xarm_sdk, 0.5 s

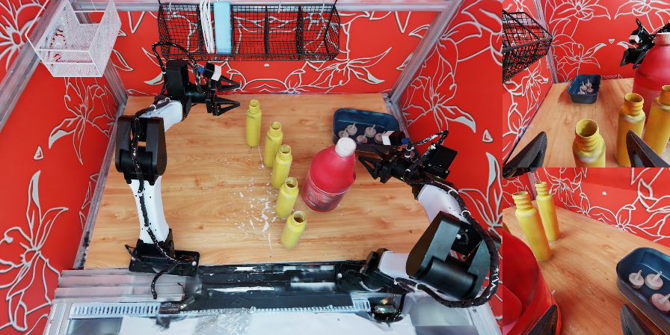R 329 -283 179, 67 68 -32, 71 -70 -1, 54. L 469 133 248, 10 -99 -2, -99 -10 -8, 75. Camera -165 44 871, 51 3 -86, 8 -100 1
right.set_servo_cartesian([328.8, -283.5, 179.0, -179.0, -71.5, 44.4])
right.set_gripper_position(482)
left.set_servo_cartesian([469.3, 132.5, 248.0, -103.1, -85.5, -161.2])
left.set_gripper_position(674)

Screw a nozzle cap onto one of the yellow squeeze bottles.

right.set_servo_cartesian([371.0, -314.0, 167.2, -184.7, -58.9, 41.4])
right.set_gripper_position(495)
left.set_servo_cartesian([477.5, 151.6, 178.6, -92.0, -85.4, -169.1])
left.set_gripper_position(679)
